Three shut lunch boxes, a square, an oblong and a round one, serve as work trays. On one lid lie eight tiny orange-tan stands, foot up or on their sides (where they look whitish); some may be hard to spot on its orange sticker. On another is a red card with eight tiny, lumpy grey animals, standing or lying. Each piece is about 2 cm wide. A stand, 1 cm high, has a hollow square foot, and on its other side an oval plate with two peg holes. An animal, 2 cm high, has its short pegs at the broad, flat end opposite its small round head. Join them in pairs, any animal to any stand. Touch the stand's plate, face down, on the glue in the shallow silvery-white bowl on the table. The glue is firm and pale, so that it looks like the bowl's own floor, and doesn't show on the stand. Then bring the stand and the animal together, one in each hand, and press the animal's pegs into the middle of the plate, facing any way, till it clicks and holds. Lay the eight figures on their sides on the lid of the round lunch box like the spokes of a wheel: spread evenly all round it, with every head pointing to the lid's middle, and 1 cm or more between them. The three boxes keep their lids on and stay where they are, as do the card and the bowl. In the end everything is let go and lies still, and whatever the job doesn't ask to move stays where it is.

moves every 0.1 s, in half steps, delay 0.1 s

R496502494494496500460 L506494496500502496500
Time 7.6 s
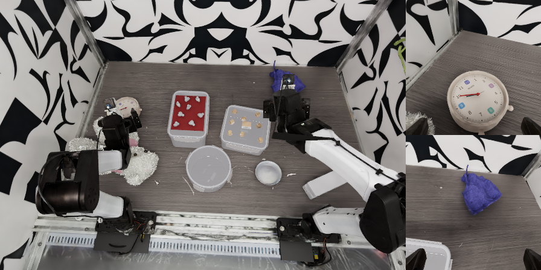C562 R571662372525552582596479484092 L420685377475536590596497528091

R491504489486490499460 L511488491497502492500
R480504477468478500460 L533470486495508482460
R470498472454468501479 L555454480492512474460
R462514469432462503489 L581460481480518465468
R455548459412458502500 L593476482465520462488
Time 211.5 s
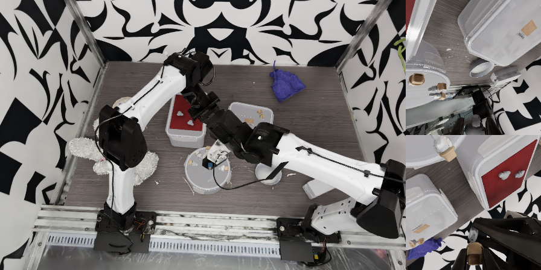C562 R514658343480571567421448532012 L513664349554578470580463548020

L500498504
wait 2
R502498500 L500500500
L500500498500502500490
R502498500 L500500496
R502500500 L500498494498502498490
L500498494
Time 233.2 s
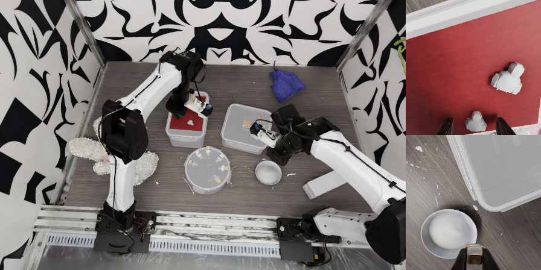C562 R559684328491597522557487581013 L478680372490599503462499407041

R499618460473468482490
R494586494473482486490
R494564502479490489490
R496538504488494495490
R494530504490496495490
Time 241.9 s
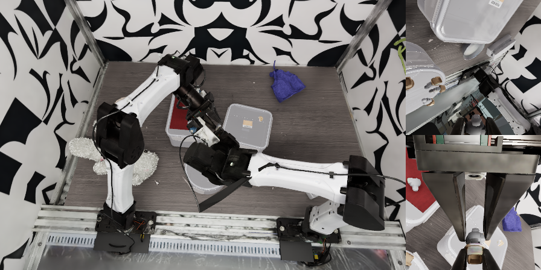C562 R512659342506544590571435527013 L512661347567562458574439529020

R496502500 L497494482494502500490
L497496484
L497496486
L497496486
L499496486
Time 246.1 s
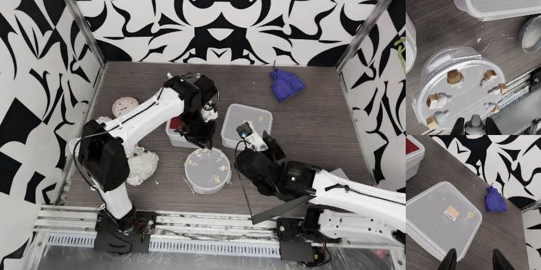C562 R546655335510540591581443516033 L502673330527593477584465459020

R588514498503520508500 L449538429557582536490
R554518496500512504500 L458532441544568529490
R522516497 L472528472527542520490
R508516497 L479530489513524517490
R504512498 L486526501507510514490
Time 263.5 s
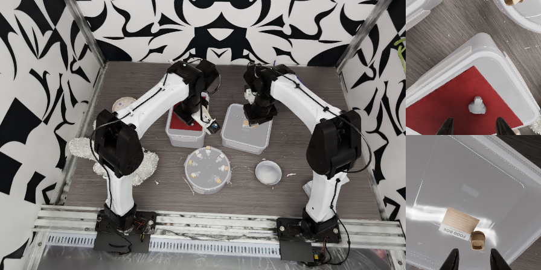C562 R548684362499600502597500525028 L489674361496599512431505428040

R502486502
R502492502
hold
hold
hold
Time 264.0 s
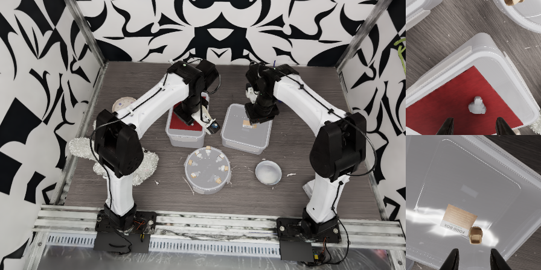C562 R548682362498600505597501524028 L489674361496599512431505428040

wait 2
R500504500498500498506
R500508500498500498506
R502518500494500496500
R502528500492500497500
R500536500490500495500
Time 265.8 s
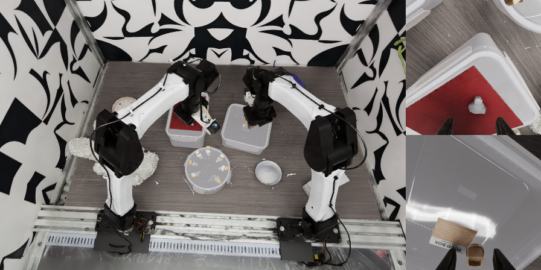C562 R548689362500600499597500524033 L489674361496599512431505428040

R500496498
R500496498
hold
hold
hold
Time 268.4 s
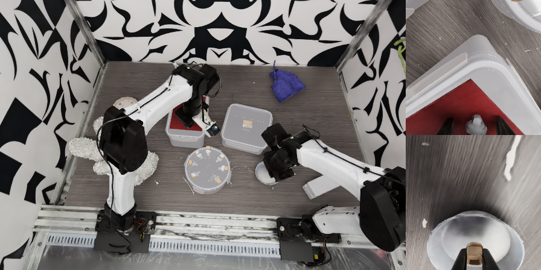C562 R560703321497600505530506405012 L488680361492599507431500428040

R494522498490504497490
R494518500492502497490
R492508505
R492508503
R492508503
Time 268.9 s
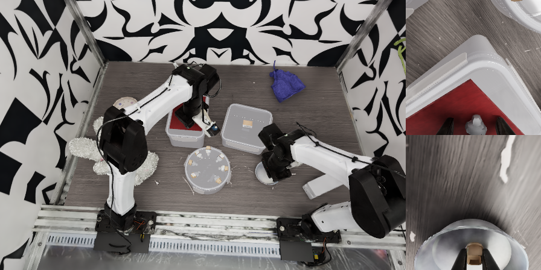C562 R561706320500600499527499404012 L488680361492599507431500428040

R492508503
R492508503
R492508503
R492508503
R492508503
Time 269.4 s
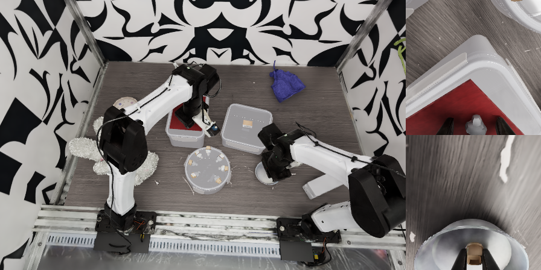C562 R561706320501600499527499404012 L488680361492599507431500428040

R492508503
R492508503
R487490515515492507490 L500500500498500500460
R480472527529486512490 L500500500498500500460
R461424549566470524490 L500500500498500500482
R448380564594456530490 L500500500498500500481
R433360575608446527490 L506482500504488494481
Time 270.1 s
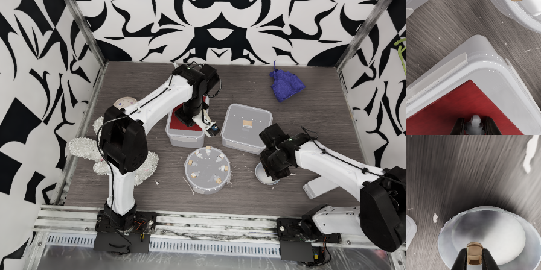C562 R557700324492598517533519407012 L488680361492599507430499428020

R424362585607444517490 L510464499507476487490
R418376590598448503490 L524450498508444473490
R418378592594454498490 L536434500507416461490
R418368592592462496490 L548434501503390452490
R418360592590468494490 L554438502496374448490
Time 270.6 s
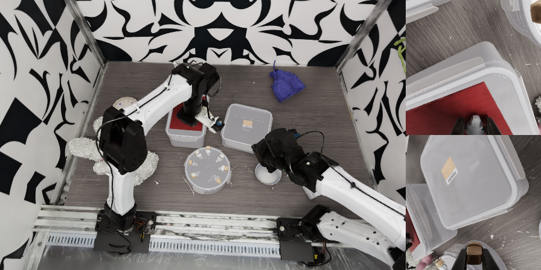C562 R542677336468572562553568449012 L491679361497600506450504413020

R423378581576476493490 L556448504487366449490
R431384575566484496490 L563454506481362449490
R448408564548492499490 L565452508475360452490
R462432555534496500490 L567456508469362452490
R477450540524498500490 L567456510463364454490
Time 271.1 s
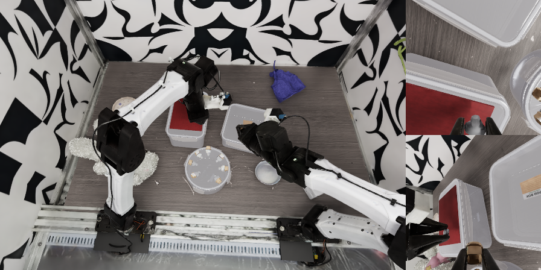C562 R529665348461551576562576481012 L499674360517599502527497404020

R486458525518500501490 L567458512457364457490
R493460517516500503490 L567460512449368459490
R493460515514500503490 L567464514443370460490
R493462513514500503490 L565468514437374464490
R493462513514500503490 L565468512432376467490
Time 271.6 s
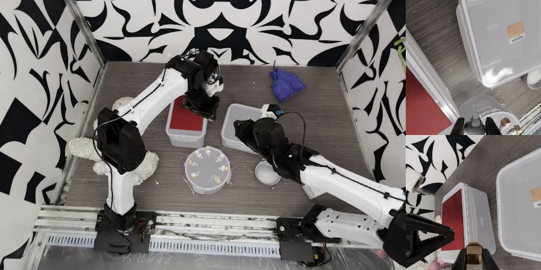C562 R528663351461549578563576483012 L508670359537593496583465457020

R495468510512500503490 L567464514428380469490
R496478506508500503490 L565464512426384471490
R498488502 L559466512432402477490
R498494500 L553468512441418480490
L544468505461446483490
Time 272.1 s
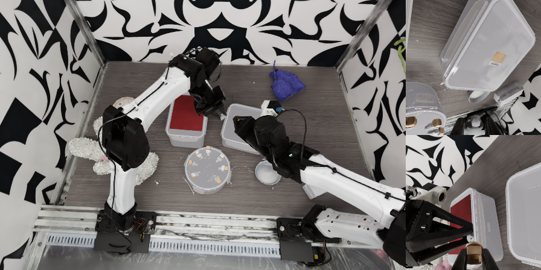C562 R527659352461544581562578488012 L518667360553584488580455540020

L538468493477468486490
L528472492489484489490
L520476497497492490490
L518478497501496492490
L518478497503500492490
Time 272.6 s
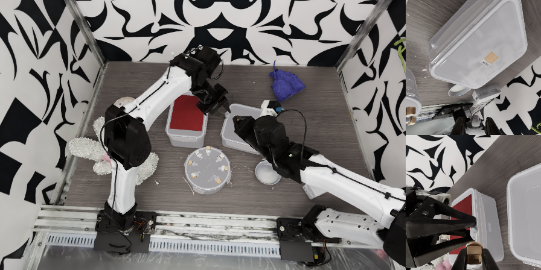C562 R527659352460544581562578488012 L520665360557581487571458556020

L516478497503500492490
L516480497503500492490
L514480497506500494490
L510482497504500496490
L504484498
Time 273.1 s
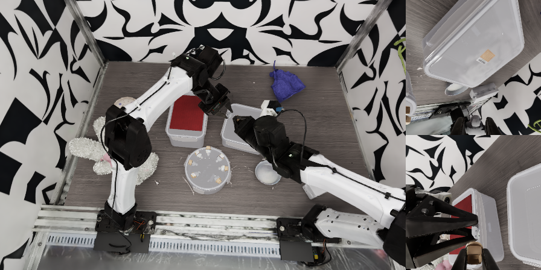C562 R527659352460544581562578488012 L522665360559580487570457556020

L498486500
L498486502
L498488502
L498492502
L498494502
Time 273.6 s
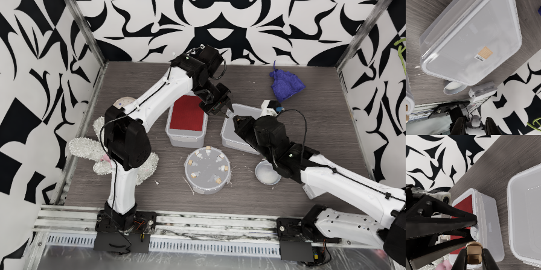C562 R527659352460544581562578488012 L523663360560579488570456556020

L498496502
hold
hold
L498502498
L498502498
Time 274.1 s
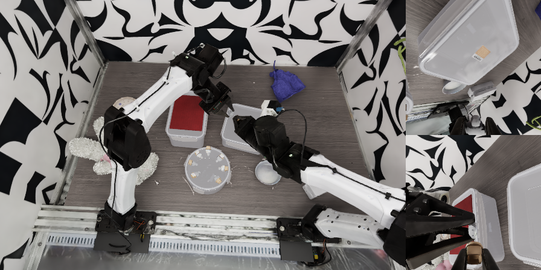C562 R527659352460544581562578488012 L523663360560579488570455556020

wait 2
L502500498500502498490
R498500500500498500490 L506498496498502496490
L507496491498502496490
L509496489496504494490
L507496489496504494490
L507496489496504496490
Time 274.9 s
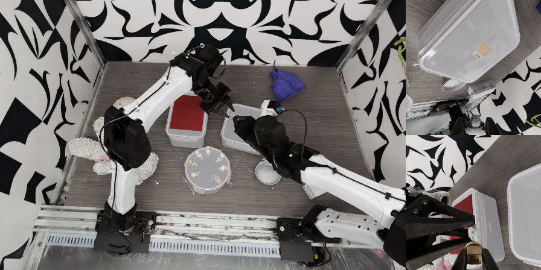C562 R527659352460544581561578488012 L523662359561578487570455556020

L505498492
L506500494
L506502496
L506504496
L504504496
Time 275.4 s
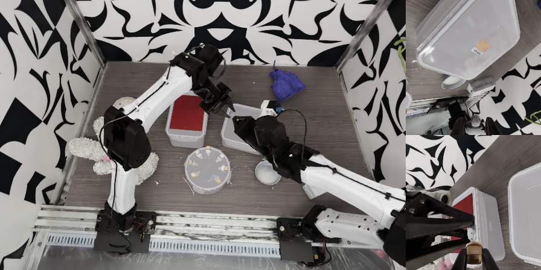C562 R526659352459544580561578488012 L523661358562577486569455556020

L504504498
L504504498
L502504498
L502504500
L500504502
L500504502
L500504502
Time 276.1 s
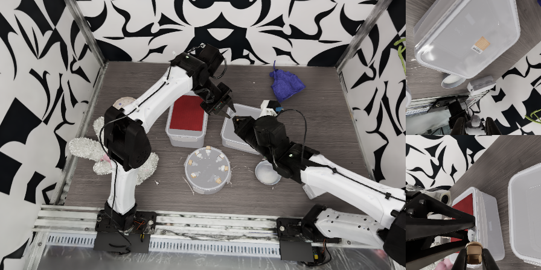C562 R526659352459544580562578488012 L524661358562577485569455556020

L500506502
L500506502
L500506500
L500506500
L500506500
L500506500
L500506502
L500506500
L500506500
L500504500
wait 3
L502502498
R498498500 L504500494498500498490
L505498490496502496490
R500498502 L509496487496502494490
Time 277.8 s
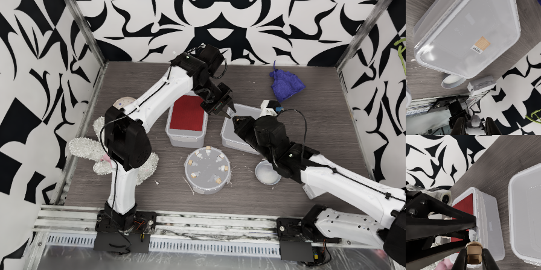C562 R526659352459544580562578489012 L524661358562577485570455556019

R502502502 L511494483493504492490
L511492481493504492490
L511490479493504492490
L513490479491506491490
L511490479491504493490
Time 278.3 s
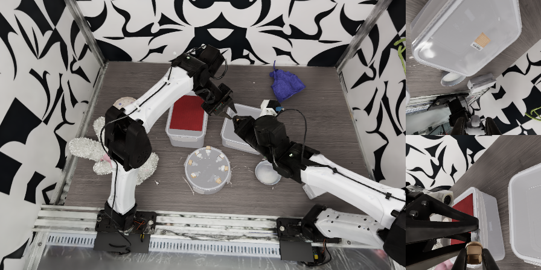C562 R526659352460544580562578488012 L525661357563576483570454556019

L511490479493504492490
L509492483494504494490
L507492483496504494490
L507492483496504494490
L507492483496504496490
L507492485496504496490
L507492485496502496490
L507492485496502496490
L507492485496502496490
L505490488496502496490
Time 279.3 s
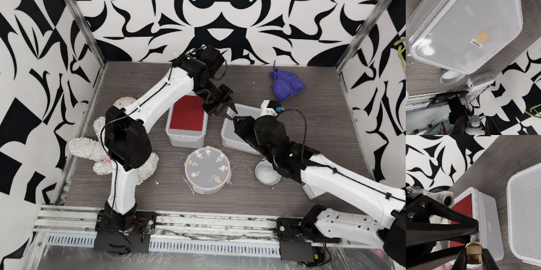C562 R527659352460545580562577488012 L525661356564574482569454556019

L505490488496502496490
L505490488
R500500502 L505492492
R500500500500500500490 L506496494
R500500500 L507494489496504496490
L509492485494504494490
R500500502 L511490483494504494490
L509494487496504496490
L509494487496504496490
L509494487496504496490
L509494487496504496490
L509494487496504496490
L509494487496504496490
L509494487496504496490
L509494487496504496490
L509494487496504496490
L509494487496504496490
R500500500 L509494487496504494490
L509492485496504494490
L511492485494504494490
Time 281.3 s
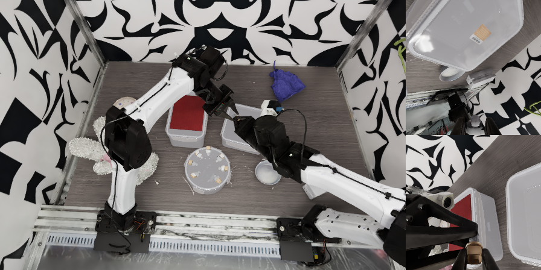C562 R527659352461545580562577487012 L526661355565573480569454556019

L511492483494506494490
L511490481494506494490
L511490481494506494490
L511490483494506494490
L511490483494506494490
L511490483494506494490
L511490483494506494490
L511490483494506494490
L511490483494506494490
L511490481494506494490
L511490483494506494490
L511490483494506494490
R502502498500500498490 L493506515502496504490
R506506496498500496490 L477520546513488511490
R506506496498500496522 L477520546513488511490
R506506496498500496522 L477520542511490511490
R506506496498500496517 L477520540511490511490
R508510493496502496500 L479520540511490511490
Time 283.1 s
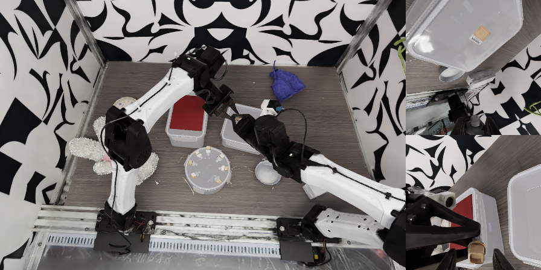C562 R527659352460544580562578488033 L526661355565573480569453556019

R508510493496502496500 L479520540511490511490
R508510493496502496500 L477520540511490511490
R510508493 L480520537511490511490
R511502491 L482518535509492509490
R513494485502500502500 L486516529505492508490
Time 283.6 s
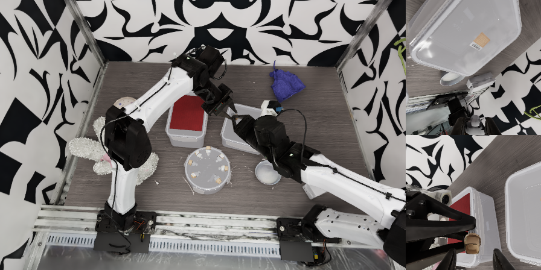C562 R527660352460546580563577487033 L525662358564575483569454556019

R515492479 L490512523502494504490
R518502477503494492500 L487510515506498506490
R521512479503490480500 L481512511509500509490
R530532506496480448522 L468520476513510521490
R540544529491470422522 L456528441518520531490
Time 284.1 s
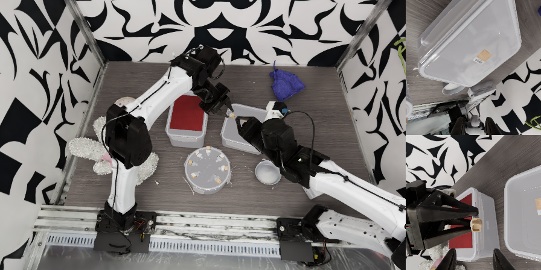C562 R530657349460545580566575491038 L522666361560579486570456556019

R551544573483460403512 L443528396525534540490
R551540597477448393500 L441508366535546542490
R551542609471436398500 L440496352541560541490
R551548607465426404500 L434500354541566543490
R547544595469432424500 L431512362539570543490
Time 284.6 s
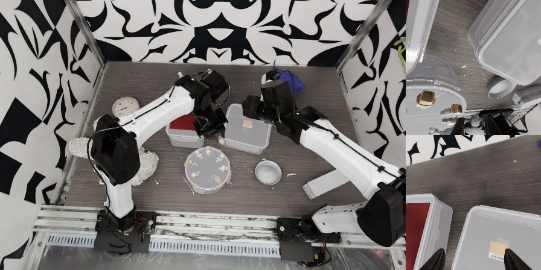C562 R542660370478569569596528503054 L513674339536592486590470531019

R538538586472440444500 L427522367537574546490
R521530551480456465500 L436520384533568538490
R510524527485470479500 L445512403526560530490
R500522500487480489500 L460510445517540521490
R496518496492488497500 L468512474511522517490
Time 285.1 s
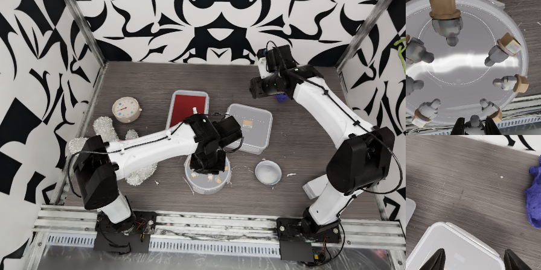C562 R550663387485581556597500526054 L505680312508599492598490484019

R494520496492492499500 L476508494507510514490
R492518499494494500500 L480506499505506512490
R492518499494496500500 L484508499503504512490
R492516501494498502500 L484512497501504512490
R494516500494498502500 L486510497499502512490
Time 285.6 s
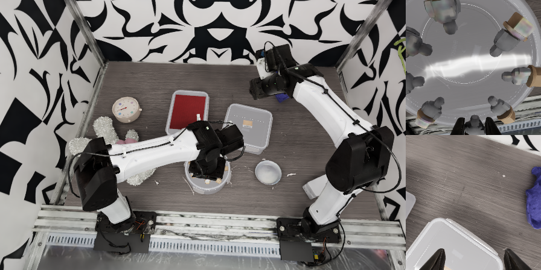C562 R549663386485583554596498530054 L503682310503600494597496478019

R496510500 L486508495499502510490
L486504495501502508490
R498496502 L486500497501502508490
R500496502 L486498497500502506490
L486498497500502506490
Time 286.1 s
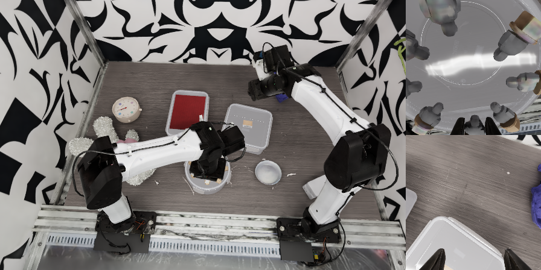C562 R548665386483584552595500531054 L503684310501600493597497477019

L486498495500502506490
L486498495500502506490
L486498497500502506490
L488498497
L492498497
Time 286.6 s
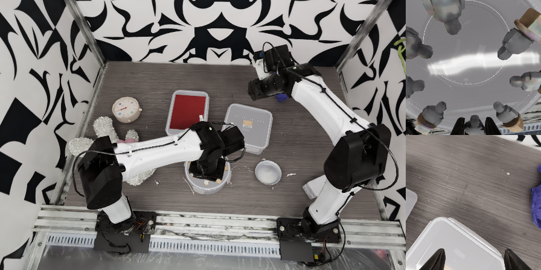C562 R548665386483584552595500531054 L502684310499600493597499477019

L496498498
hold
hold
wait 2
L502498500502500500514
L500498500502500500510
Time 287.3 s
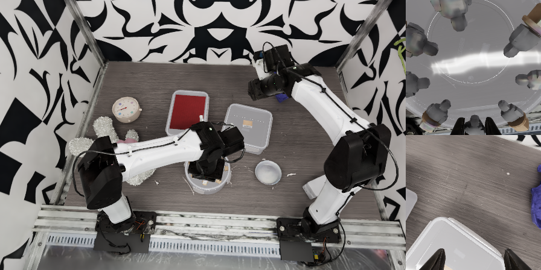C562 R548665386483584552595500531054 L501684310498600493597501476019

L500498500500500500508
hold
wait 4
L503486508505504492500
L503474516509510483500
L491448543522522468526
